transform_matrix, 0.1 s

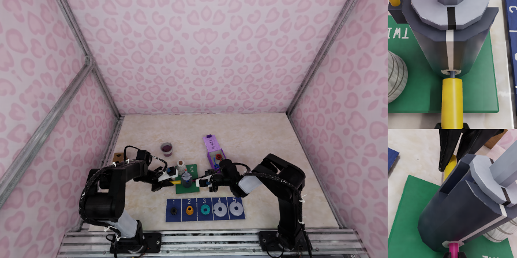R 256 54 43, 14 92 -36, 86 6 50, 6. L 247 177 40, 5 -70 -71, -100 -7 0, 16. Camera -115 61 884, 64 0 -77, -1 -100 -1
right matrix: -0.484 0.863 0.143 0.256 0.387 0.064 0.920 0.054 0.785 0.501 -0.365 0.043; gripper: 0.006
left matrix: 0.052 -0.997 0.050 0.247 -0.706 -0.072 -0.705 0.177 0.706 0.001 -0.708 0.040; gripper: 0.016

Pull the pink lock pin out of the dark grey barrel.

right matrix: -0.484 0.863 0.143 0.256 0.387 0.064 0.920 0.040 0.785 0.500 -0.365 0.042; gripper: 0.000
left matrix: 0.048 -0.998 0.043 0.243 -0.706 -0.064 -0.705 0.193 0.706 0.003 -0.708 0.040; gripper: 0.000
